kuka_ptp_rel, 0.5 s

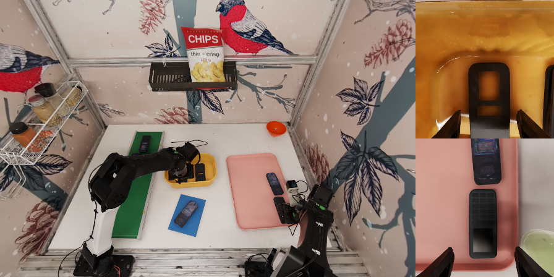R joints -34 58 31 -40 -16 -40, 206 -387 66, 46 3 -89, 13 -99 3, 66. L joints -36 121 86 -40 -13 -44, 385 71 19, 33 6 -94, 16 -99 -1, 61. Camera -131 -86 847, 68 4 -74, 4 -100 -1

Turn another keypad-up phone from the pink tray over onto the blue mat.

R: PTP_REL {A1 -0.22, A2 -0.01, A3 -1.80, A4 2.20, A5 -0.37, A6 -0.05}
R: GRIP(57.5)
L: GRIP(36.6)
